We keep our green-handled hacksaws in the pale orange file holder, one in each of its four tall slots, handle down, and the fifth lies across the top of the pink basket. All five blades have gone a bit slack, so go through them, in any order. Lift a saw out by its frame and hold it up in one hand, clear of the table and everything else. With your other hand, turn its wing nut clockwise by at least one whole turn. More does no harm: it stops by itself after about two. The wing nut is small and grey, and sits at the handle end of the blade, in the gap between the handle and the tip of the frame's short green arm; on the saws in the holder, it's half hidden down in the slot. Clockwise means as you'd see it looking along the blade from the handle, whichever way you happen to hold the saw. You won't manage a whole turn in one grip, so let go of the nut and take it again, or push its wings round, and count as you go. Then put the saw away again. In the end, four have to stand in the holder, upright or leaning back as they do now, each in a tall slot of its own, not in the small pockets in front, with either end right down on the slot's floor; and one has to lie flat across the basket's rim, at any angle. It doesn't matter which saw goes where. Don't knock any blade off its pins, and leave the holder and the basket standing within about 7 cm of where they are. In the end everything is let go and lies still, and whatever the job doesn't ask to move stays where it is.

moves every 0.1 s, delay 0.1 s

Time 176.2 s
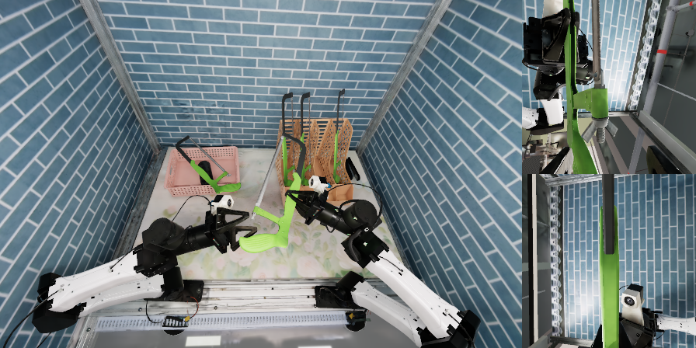C552 R524626333411478540477597502008 L501617307592466518463409516059

R504482498510501522493 L491487504493496478500
R503490498509501522493 L495494502493497479500
R502498500506501521493 L497498502492498481500
R503498499506501521493 L495497503492498481500
R507493498505502517493 L492495503494498484500
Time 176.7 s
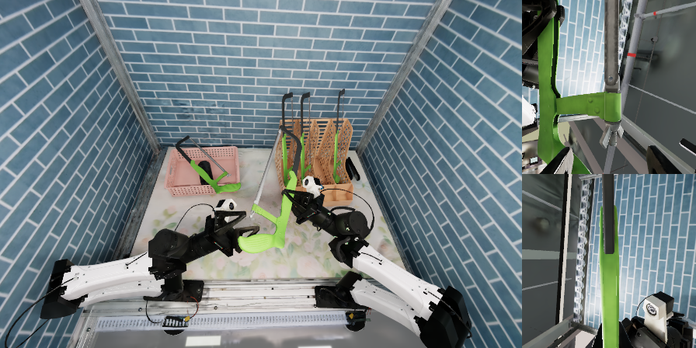C552 R521626334416458536459591510008 L500615307583449523445419519059

R510489496504502513493 L491494502495499488500
R512488495503502510493 L492495502496500492500
R510492496501502508493 L494499501496501495500
R507499499499502505493 L498503500496501497500
R506503501497502504493 L499505500497501498500
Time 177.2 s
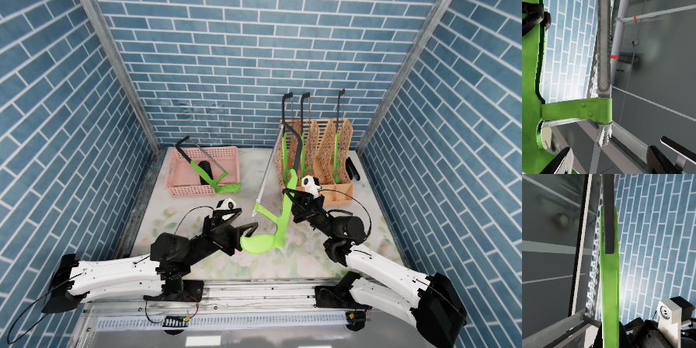C552 R523622333421448534451586516008 L498613308577441526436425519059

R504505501497501502493 L500506500497501499500
R502504501 L501505501
L502503500
L502502500
L502502500
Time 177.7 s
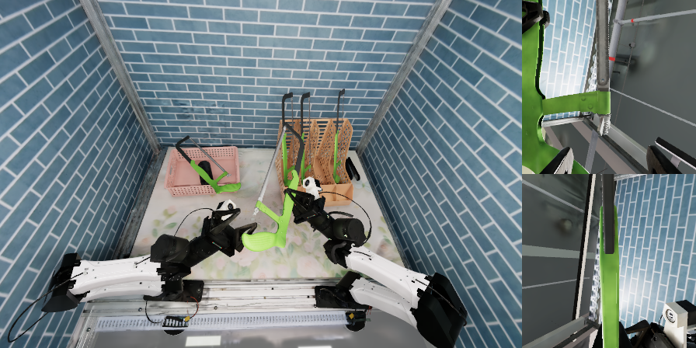C552 R524623334423448536449585515008 L498614308576441527436427522059

L501502500
hold
hold
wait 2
L506496502501501501491
L512493505501501501491
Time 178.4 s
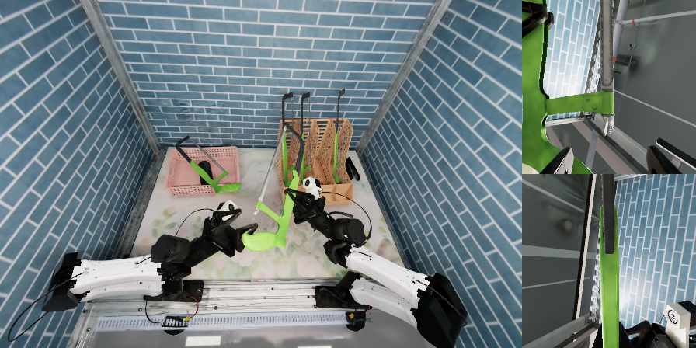C552 R524623333423448536449585515008 L498614308577442527436426522056

L516489505501501501490
L514481504502501499495
L504478500502501496491
L498481499502501496493
L496486499502501497500
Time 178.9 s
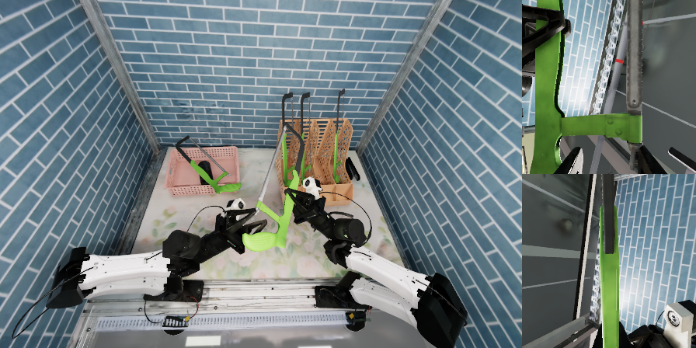C552 R524623333423447536449585515008 L505614310579445527440424523040

L497488499502501497500
L497488499502501497500
L497488499501501497500
L497489499501501497494
L498492499501500498494
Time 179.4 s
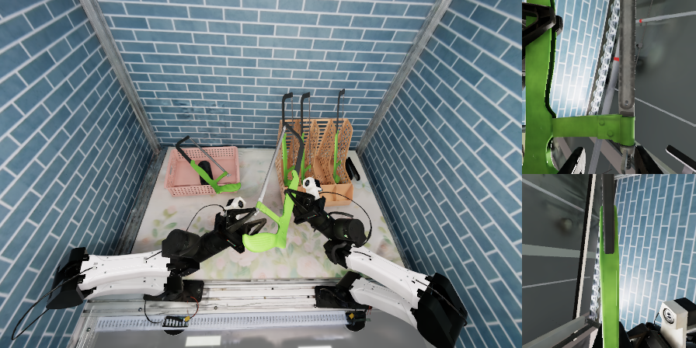C552 R524623333423448535449585515008 L505612310579444525439424523038

L499497500
hold
hold
hold
L500500500500500500465
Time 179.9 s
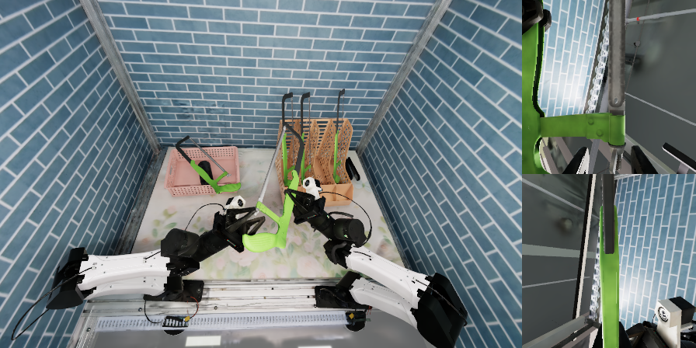C552 R524623333423448535449585515008 L504611309578443525438425522035

L500500500500500500465
L500500500500500500485
L502504500500500502494
L502504500500500502494
L502504500500500502494
R501497500498500494493 L502504500502500508494
R503494500496500488493 L503504500504500513494
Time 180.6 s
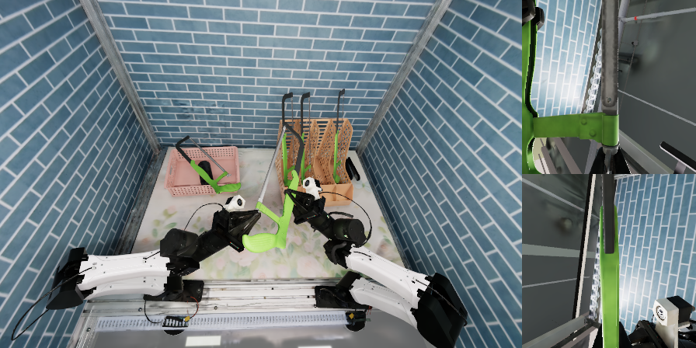C552 R524623333422448536450585515008 L504611309578442525437425522007

R503490500494500482493 L504504500506500520494
R501488500493499478493 L504504500507500523494
R500489500492498475493 L503506501508499525494
R499493501490498474493 L504510501508499526494
R499497501489498473493 L504513500508499528494
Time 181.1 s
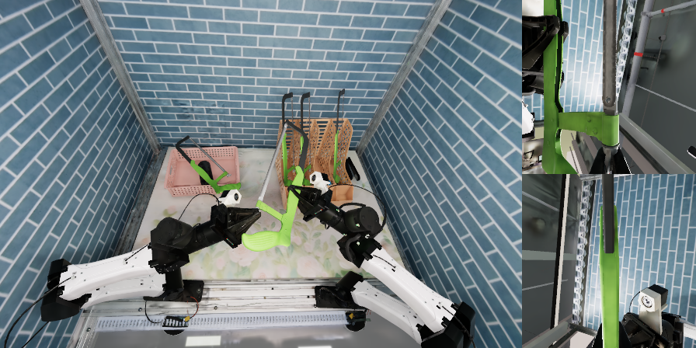C552 R525617333413470538471595509008 L504608309590460519457411515007

R499500500489498473493 L505516500508500529494
R498502500489498472493 L504518500508499529494
R497505501488498472493 L503518500509500529494
R498505501488498472493 L503517500509500528494
R499508501488499472493 L504519500509501529494
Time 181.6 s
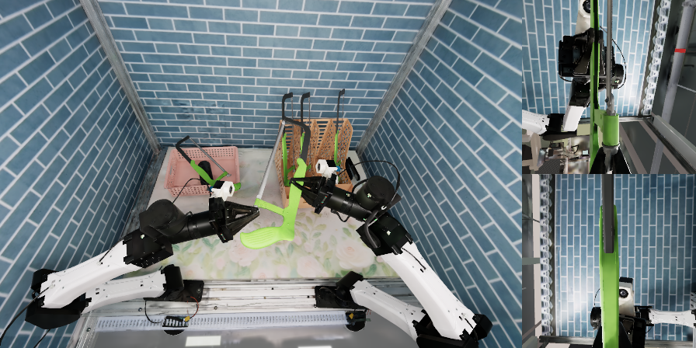C552 R525609332408500538501600501008 L504606309597486518485401505007

R498511501487499471493 L504521500509501530494
R498513501486500471493 L504523500509501530494
R498515501488500474493 L503522499508501527494
R499517501488501477493 L503522500507501523494
R500520501490501483493 L504521501506501518494
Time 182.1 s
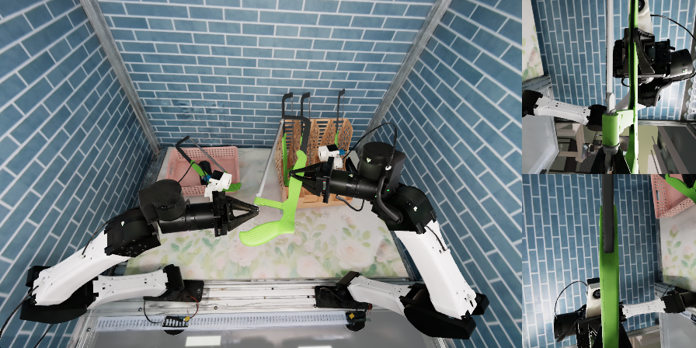C552 R525606333412530536530595492008 L505608309597514518515401497007

R501517500492501487493 L503516500505501512494
R501513500495500493493 L503509500504501507536
R500507500497500496493 L502502500504500502536
L501496500504500500526
R498498499 L500496500503500499500
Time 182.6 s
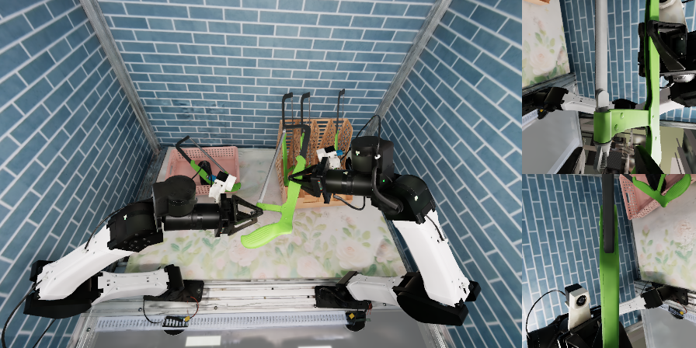C552 R526611333417543536540590485008 L506613309595525517526404495041

R498496499 L500497501
R498495498 L500497500
R499498497502498507493 L499497500500499493513
R501502497504498513493 L497496500497499487513
R502506497506499520493 L495498501494499482513
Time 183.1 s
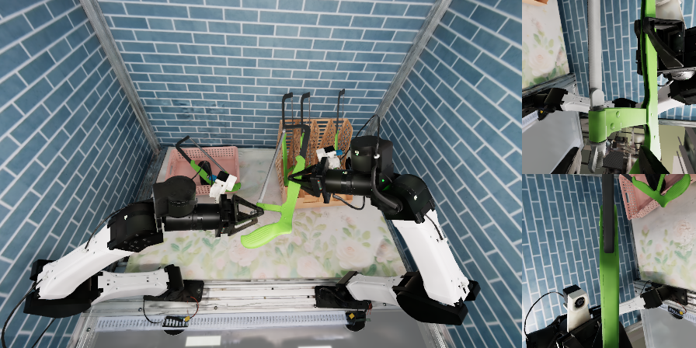C552 R525613333416541535539591486008 L506614309596523517524403493053

R503501497508500525493 L492493500492499477506
R500491499511500529493 L492489500491499473500
R498484501514500531493 L493488499490500472500
R497482503514500531493 L492487498490501471500
R499483503514501531493 L492487499490501471500
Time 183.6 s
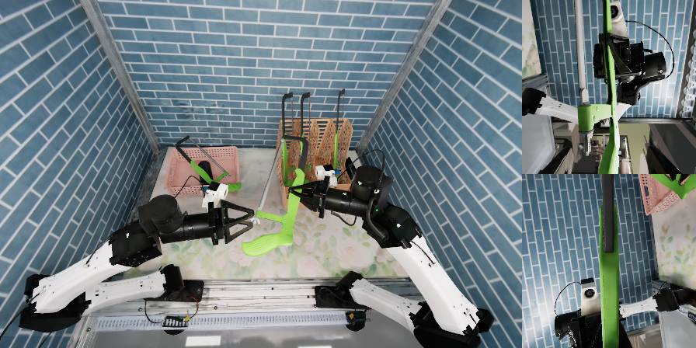C552 R526622331409521537518598489008 L501615308598501518500400501059

R500482503514501532493 L493488499491501471500
R502482502515501532493 L493487499491500470500
R502480500515502533493 L494486499491500469500
R503478498515502532493 L494485499491500470500
R505474496513502527493 L493483501493499476500
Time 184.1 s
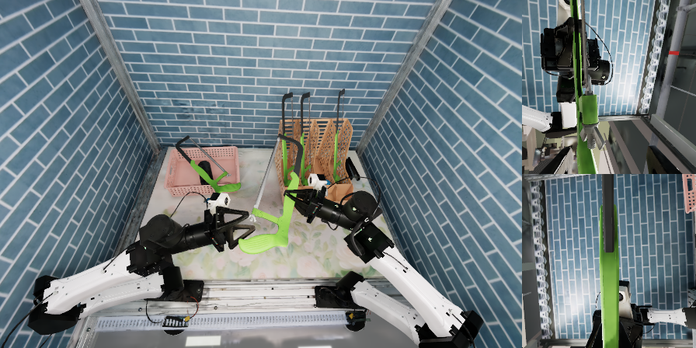C552 R523628333408488538486599498008 L500617307594472519469406512059

R508472497513503525493 L492482502494499477500
R509475499512504525493 L493486502494499478500
R508484500510505524493 L496495502493500480500
R507491501507504523493 L497497502492500481500
R508491502507505523493 L495494502493500481500
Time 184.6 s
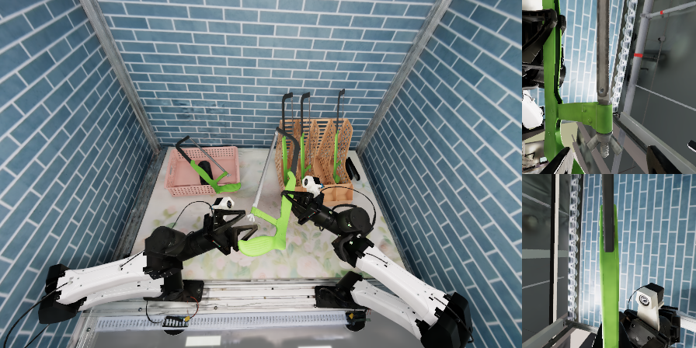C552 R521625333412466534466594507008 L500615307586455522451415517059

R511486501506505519493 L493493501495500484500
R514483499505505515493 L492494502496500489500
R516481498504505512493 L492495501497500492500
R514486498503504509493 L494498500498501495500
R511492500501504507493 L497502500498501498500
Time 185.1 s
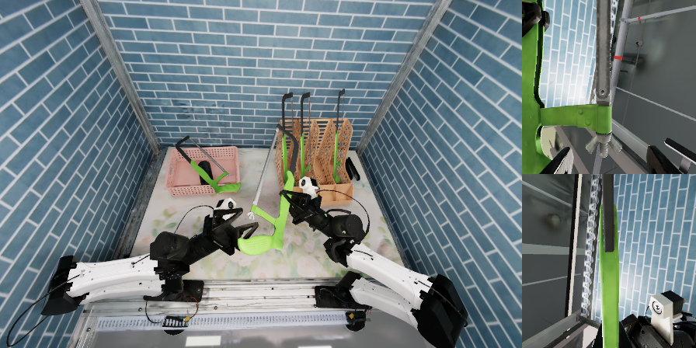C552 R521624333418453533454588513008 L498613308578443525438424519059

R509495502499504506493 L499505500
R508498502499503504493 L500505500
R505499502499502503493 L500503500
R502500501 L500502500
hold
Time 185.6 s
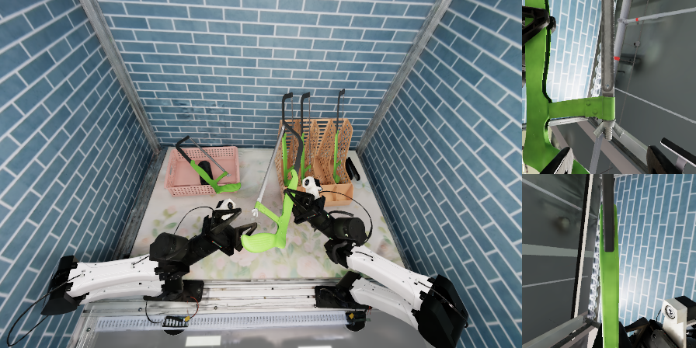C552 R523622333422448535450585514008 L498614308578443526438424521059

R499502501
R499503501
R498503500
R498502500
R499502500
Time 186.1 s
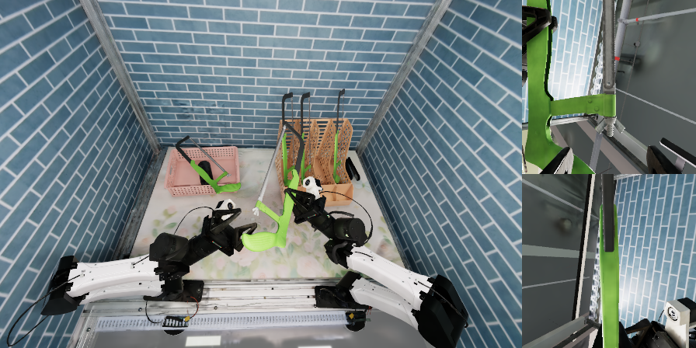C552 R523622333422448536450585514008 L498614308578443526438424521059

R499502500
R499502500
hold
R499502500 L506496501500501500491
R498502500 L511491503500501499491
R498502500500500500493 L516487504500501499490
R498502500 L515481503501501497495
R499502500 L506479501501500496491
L499482499501500495493
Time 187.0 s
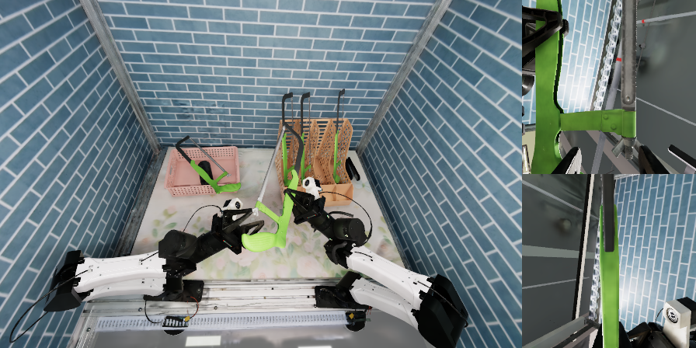C552 R523622333422448536450585514008 L504613309580445526440423522044

L498487499501500497500
L499491500
L499490501
L499491500
L499491500501500498494
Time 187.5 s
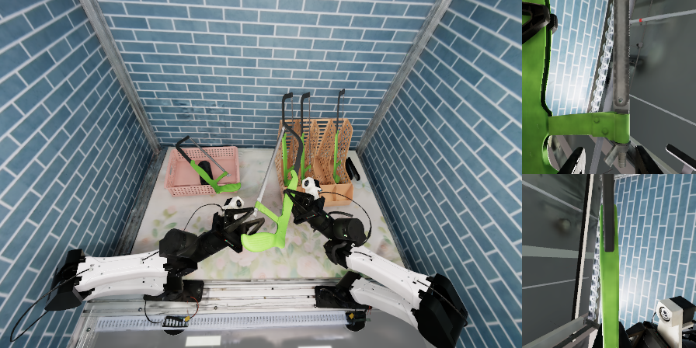C552 R523623333422449536450586514008 L504612309579444525439424522040

L498494500501500498494
L499497500
hold
hold
hold
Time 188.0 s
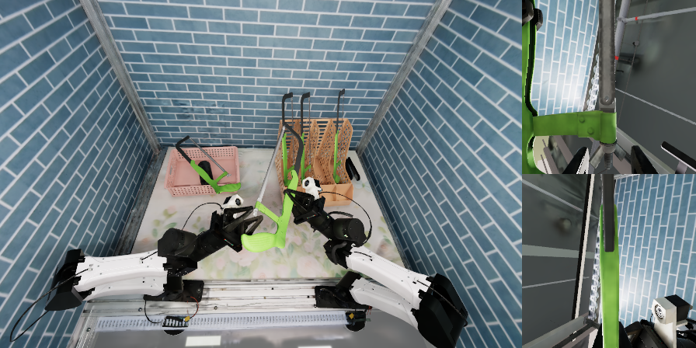C552 R523623333422448536450585514008 L503610309578442525437425521035

L500500499500500500465
L500500500500500500465
L499499500500500500480
L500500501500500500480
L500500500500500500480
R501497500498500494493 L501501500502500507490
R502494500496500488493 L501500500504500513490
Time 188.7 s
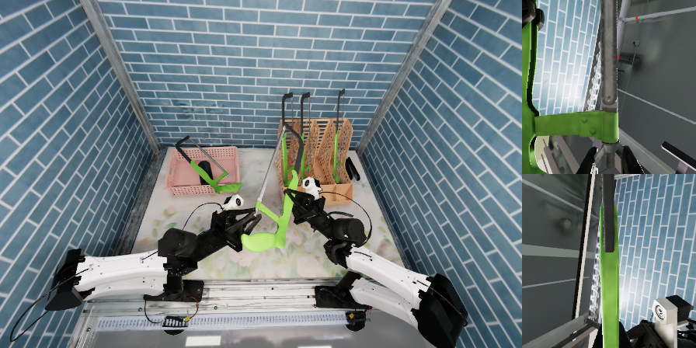C552 R523622333422448536450585515008 L503610309578443525438425521020

R502491500494499480493 L504504501506500521490
R500489501492498474493 L503507501508499526490
R498491500490497471493 L503510501508499528490
R498496500489498469493 L504514500508499530490
R498500500488498469493 L505518501508500532490
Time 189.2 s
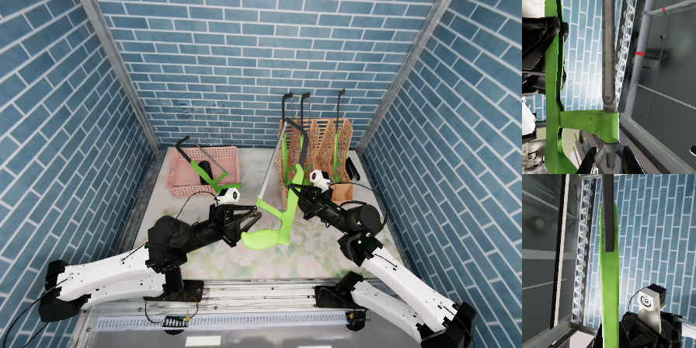C552 R525615332413467538469595511008 L504607309589459520456411514020

R498504500487498468493 L506522501508500533490
R497508501486498467493 L505525502508499534490
R498510501485498467493 L504524500508500533490
R499516500486499470493 L505526500507500531490
R500522500487500473493 L506530501506501528490
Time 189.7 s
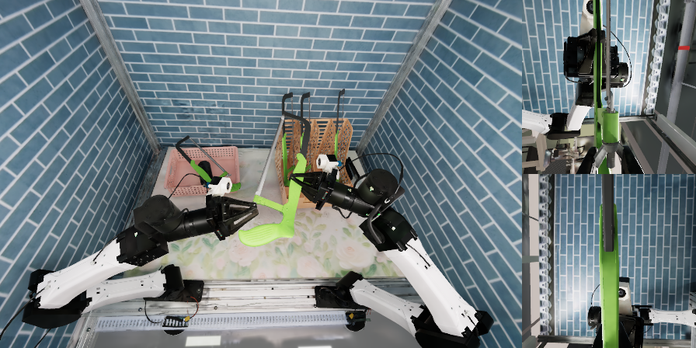C552 R525605332407502537503600502008 L503603308598488518487401502020

R501527500488500479493 L506531501504501523490
R501526501490501483493 L505527500503501517490
R501522501492500489493 L504520500502501511522
R500516500494500492493 L503513500502501506522
R500510500496500495493 L503506501502500503519
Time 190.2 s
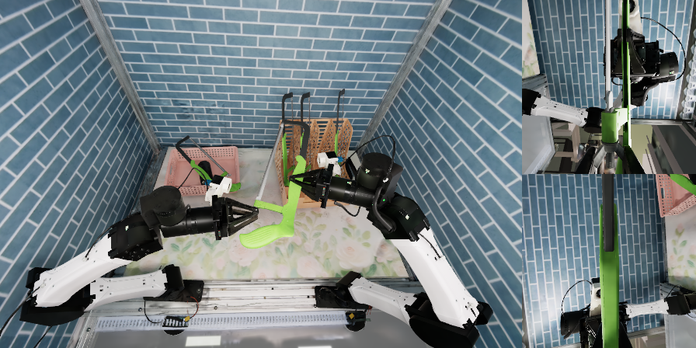C552 R525612333410522538521597492008 L505610309598506518506400499041

R501502497 L501505500
R501496494
R500495494
R500498494503498507493 L496500501498499494513
R500503495504498513493 L493499500496500489513
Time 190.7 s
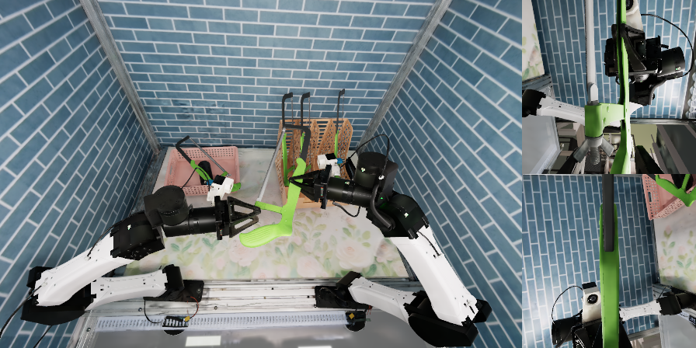C552 R526613333411525538523597491008 L505611309598507518508400497046

R501506496506499519493 L489502499493500483513
R501501499507500523493 L486499498491500479506
R500490502508500520493 L489493498493500482500
R501484504510501523493 L491491499493500480500
R501483503511501524493 L494492500493500479500
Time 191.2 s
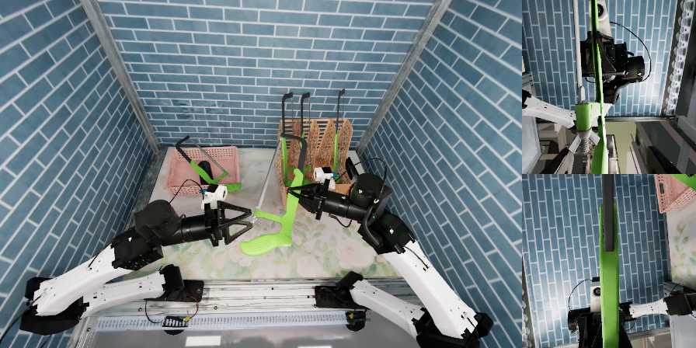C552 R525621331408511537509599492008 L500613307598492518491400503059

R503488502509502520493 L495498501493500483500
R503488501508502520493 L496494500493500483500
R503485501509502521493 L497490501493500481500
R504488500510502521493 L497494501493500482500
R504489500509502521493 L498496501493500482500
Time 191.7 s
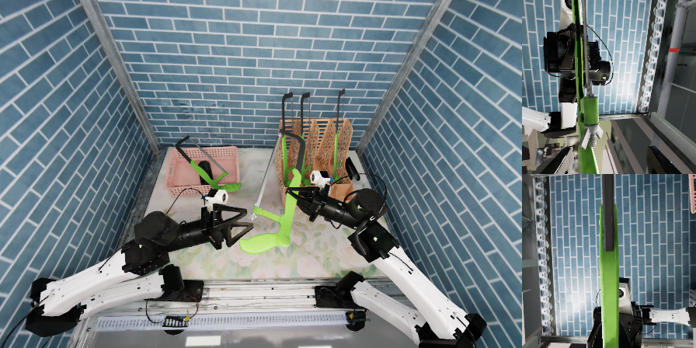C552 R524623332408489537488599500008 L499614307595474518472404509059

R505487501508503521493 L496493501493499482500
R506484500507503518493 L496492501494499485500
R507483500506503513493 L495492502495499489500
R507484501504504510493 L495493503496499493500
R507489503503504507493 L497499502497500496500
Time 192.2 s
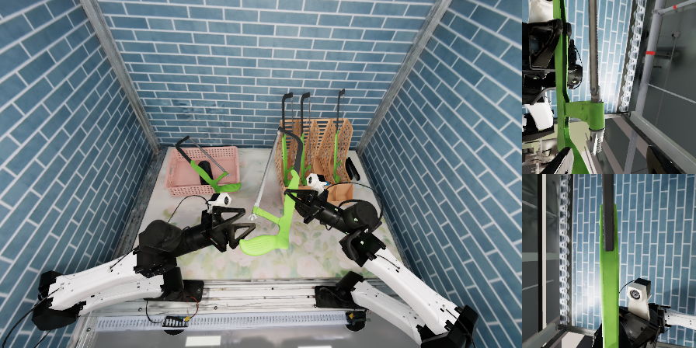C552 R523621331410474535475597506008 L498612307590461520459410512059

R506495504501504505493 L499503502497500498500
R505497505500503504493 L500504502497500499500
R504499505499503504493 L500504502
R503500504499502502493 L500503501
R502500502
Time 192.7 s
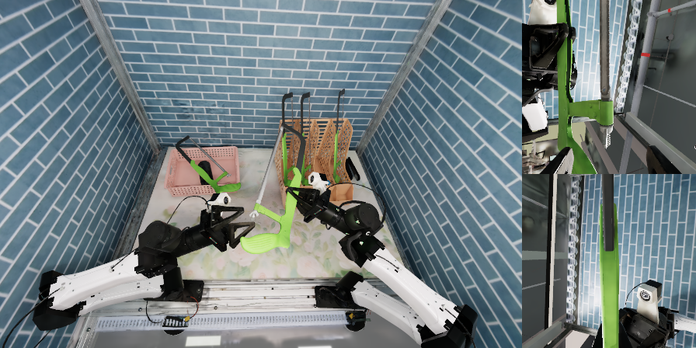C552 R524620332412470537471595507008 L498612308589460521457411514059

hold
hold
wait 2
R501498500499500496493 L504498500501500504491
R501496500498500492493 L507496501502500507491
R501494499497500489493 L513494502503500509490
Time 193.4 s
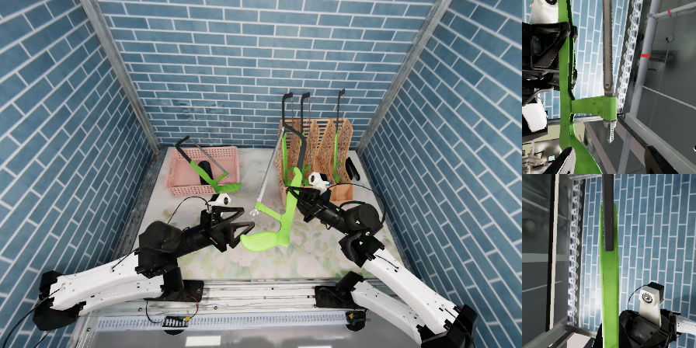C552 R525620333412472539472596506008 L499613308590462521458410515051

R500491497498499489493 L518492503504500510495
R499494495499498491493 L515497502503500509491
R499500495499497493493 L510500500503500507494
R498504497499498495493 L504501498503501505500
R498502496500498496493 L501498498503501503500
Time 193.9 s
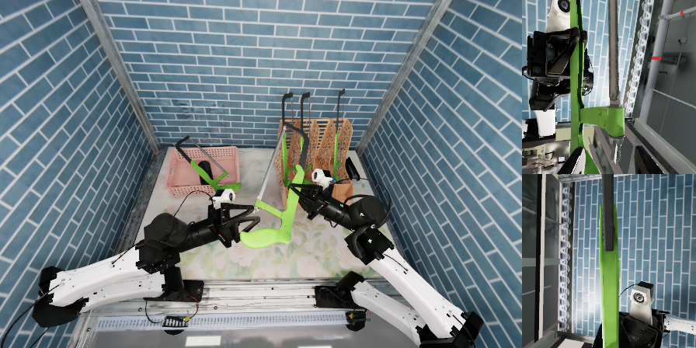C552 R525619333411480540480598503008 L503612310592469522465407514041

R499498496501498498493 L501496497503501502500
R499496495501498498493 L500495497
R499495495 L500495498502501501493
R500494496 L501499499501500501493
R500496497 L502501500
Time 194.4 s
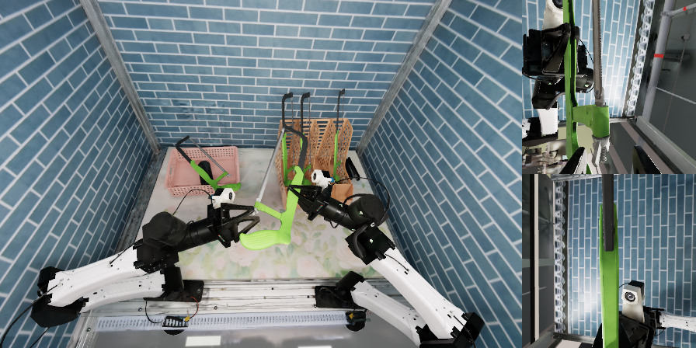C552 R525619333410482539482598503008 L503610309593469521466407512036

L502502501
hold
hold
L499499500500500499466
L499499500500500499466
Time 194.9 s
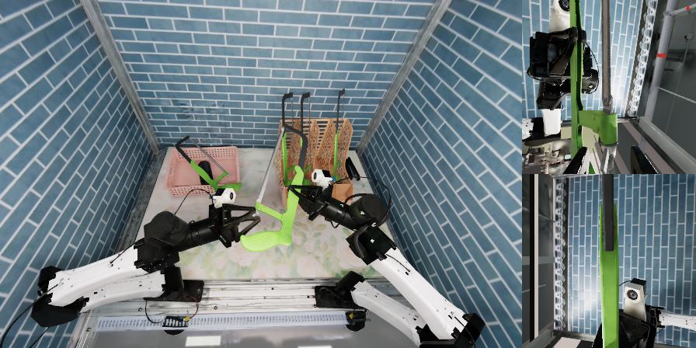C552 R525618332409482538482598503008 L503611309593470521467406512015

L499499500500500499485
L499498500500500499494
L499498500500500499494
L499498500500500499494
R500497501499500494493 L499499500502500505494
R500494501497500488493 L499499500504500511494
R499491500495499482493 L500500499506501518494
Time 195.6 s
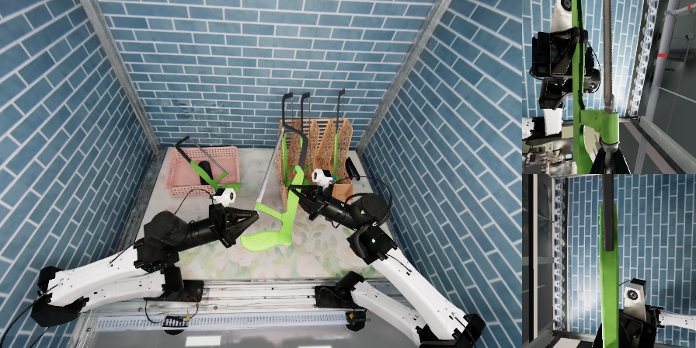C552 R525617332409484538484599503008 L503610309594472520469406512006

R499494501492499477493 L501505500507501523494
R499501502490499474493 L501513500507501527494
R498507502488499472493 L502520500507500530494
R498513502487499471493 L502525500507500532494
R497517502486499470493 L502528500507501533494
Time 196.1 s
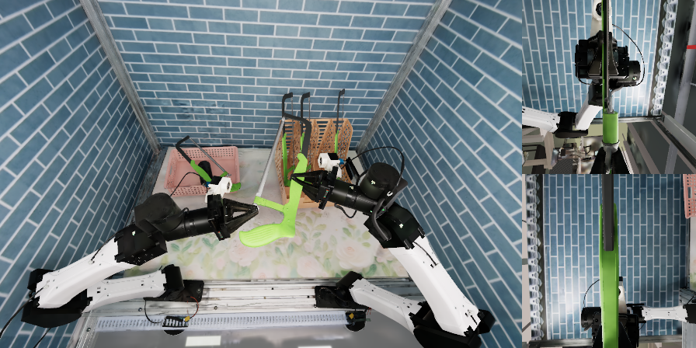C552 R525605332408510538511599499008 L504604308598492519492400500006

R497520503485500470493 L501531499507501534494
R496522503484501469493 L501533499507501534494
R497526503485501472493 L501533500506501532495
R498528502486501475493 L501533500505501529495
R500531502487502480493 L502533500503501523495
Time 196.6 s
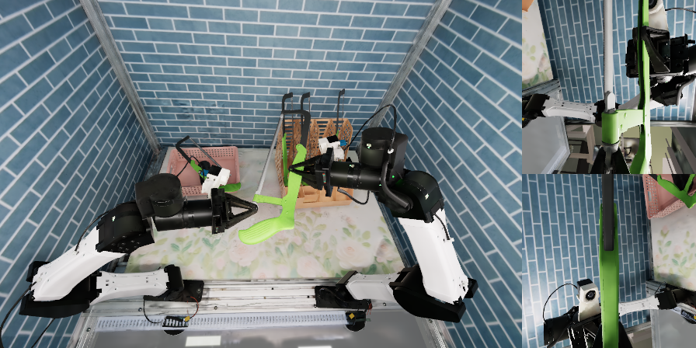C552 R524601333415538536538592492008 L504605309596520520522403491006

R499529501488501484493 L501528500501501517495
R499525502491501489493 L500522500500501512537
R499519502493501493493 L499515499500501508537
R498515501495500495493 L499510499500500505526
R497512499495499497493 L498508499500500504500
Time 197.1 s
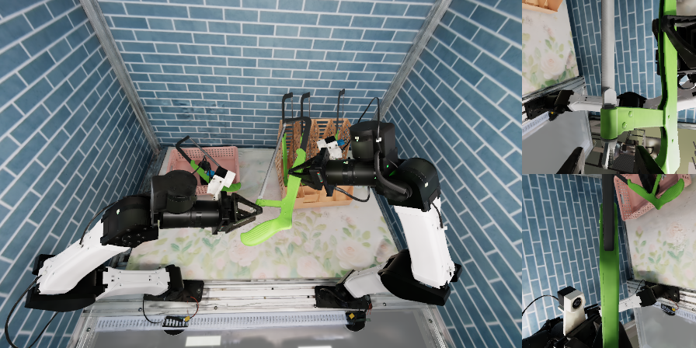C552 R525605333421550535548586485008 L505610309593532519534406490041

R495511499496498498493 L499506500500500503500
R495510500496498498493 L500504501
R496509500496498498493 L495500500501500501510
R497508500497499499493 L492496499501499500510
R498505499 L490495499500499500506
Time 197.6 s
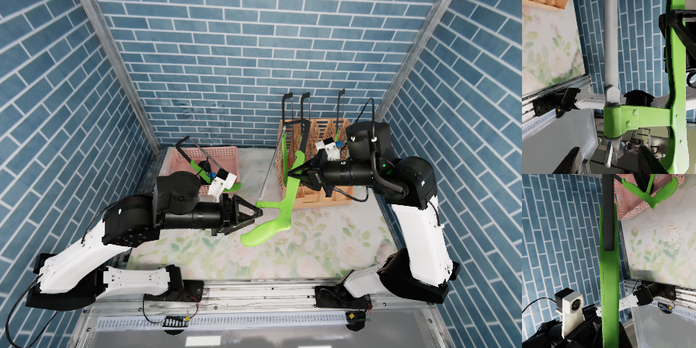C552 R525608334422553533550585482008 L505613308592536519538408490051

R499501498 L490495499500499500509
R500495497 L489495499500500499509
R501493497 L489495498500500499505
R501494497 L489494498
R501494498 L490494497
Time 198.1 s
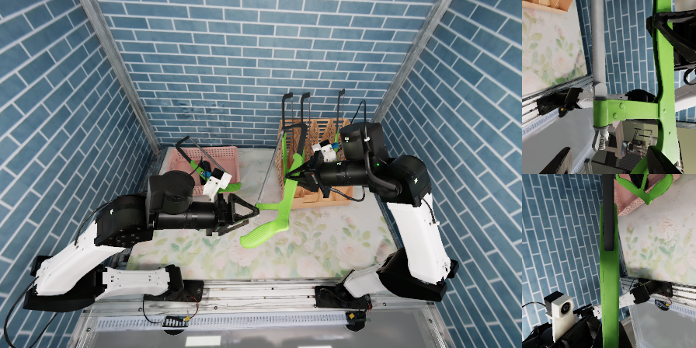C552 R524609334423555532551584481008 L502612308591536520539408490059

R501494499 L493496498
R500496500 L496498499
R499498502 L498498499
R499498502 L499498499
R500499502 L499498499
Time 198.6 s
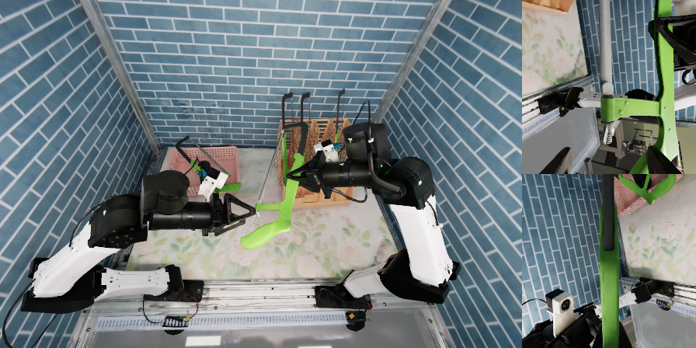C552 R524608333422553532550585482008 L500611308591536520539408490059

R500499501 L499498499
L499498499
L499498499
hold
hold
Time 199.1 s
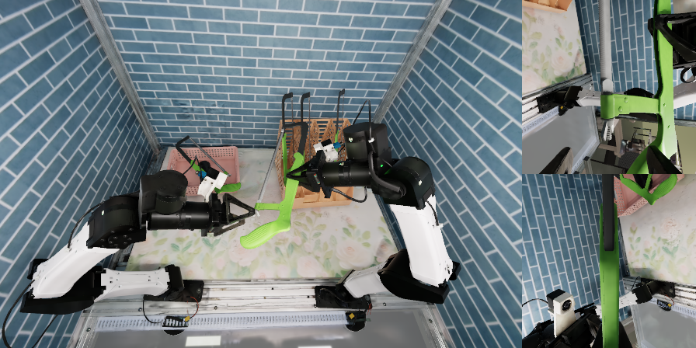C552 R524608333422553532550585482008 L500611307592536519538408490059

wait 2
R500502501
R500502501
R500502501
R505509509502501496493 L499499504500499498500
R511516516506502492493 L498498506500499495500
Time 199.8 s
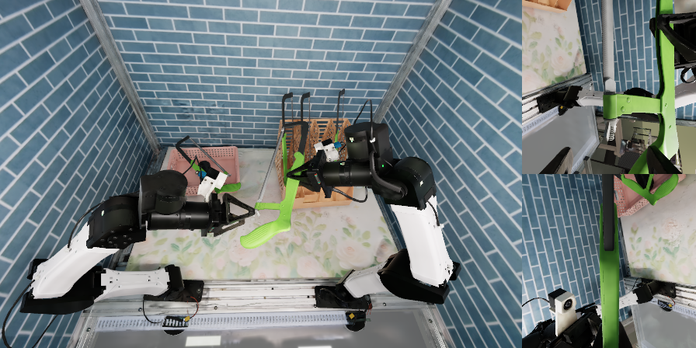C552 R524607333421552533550585483008 L500610307591535519538408490059

R518524525509503488493 L498499508500499493500
R524528531512505484493 L499501507499500491500
R524521528513504485493 L502501505499501492500
R526516528515504484493 L502499503499501491500
R528514529515504483493 L504499503498501490500
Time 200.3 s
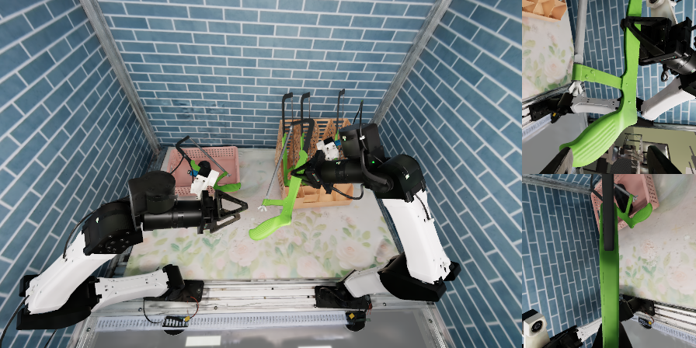C552 R531616343432561541562578487008 L496609310594526523529405490059

R526513526513504484493 L503501503498500492500
R528514529512504482493 L503500503498500491500
R529516532512504481493 L503499503498500490500
R526515530510504482493 L502500503498500491500
R527517534509505480493 L502500503498500490500
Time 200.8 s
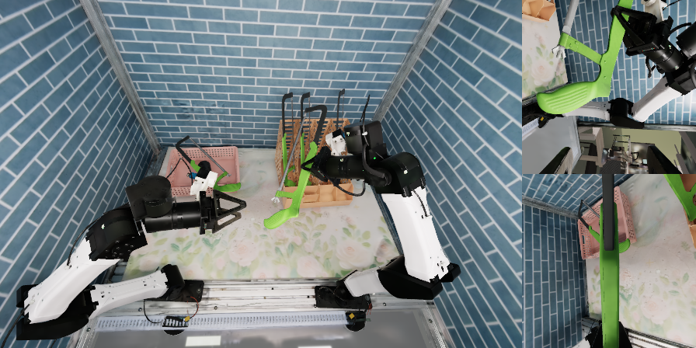C552 R541619353446565554574567494008 L496611312595518524520402493059

R528517536508505478493 L503500502498500489500
R526515532507505481493 L503501502498500490500
R529511533509505480493 L503500502498500490500
R532507533510506479493 L503499503498499489500
R529505528509505481493 L502500503498500490500
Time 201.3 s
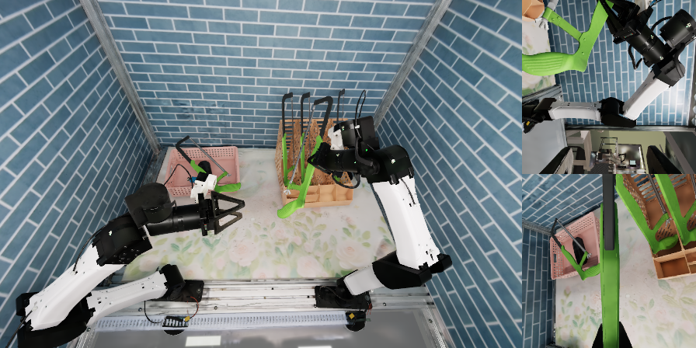C552 R550623364463569561586551495008 L496612313597508525510401495059

R532507532509506479493 L503500503498499490500
R534506534509506478493 L503499503498499489500
R531504530509505480493 L503500502498499490500
R533505533509506479493 L502500503498499490500
R535506534509506477493 L502499504499498489500
